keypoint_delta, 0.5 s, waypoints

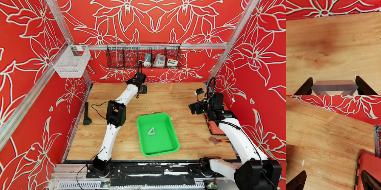R 345 661 479, -12 64 76, 95 -15 27, 92. L -27 776 704, 5 82 57, 100 0 -9, 67. Camera 873, -1 76 64, 100 1 0

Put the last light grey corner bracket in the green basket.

R500500500496501499504499501 L500493499487496504520497502
